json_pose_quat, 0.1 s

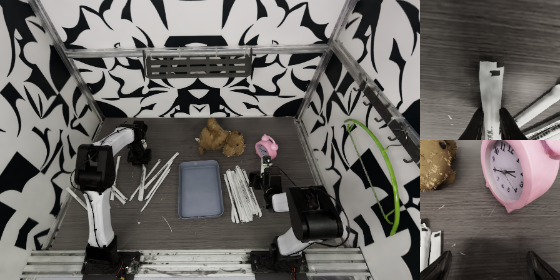R 352 -297 31, 81 -3 -59, -1 -100 3, 84. L 407 262 19, -5 1 -100, 11 -99 -1, 15. Camera -144 -61 894, 63 0 -78, 0 -100 -1
{"right": {"position": [0.352, -0.297, 0.031], "rotation": [0.018, 0.891, 0.003, 0.455], "gripper": 0.084}, "left": {"position": [0.407, 0.262, 0.019], "rotation": [0.005, -0.998, -0.057, 0.025], "gripper": 0.015}}

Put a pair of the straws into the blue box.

{"left": {"position": [0.406, 0.230, 0.087], "rotation": [0.003, -0.999, -0.053, 0.005], "gripper": 0.013}}
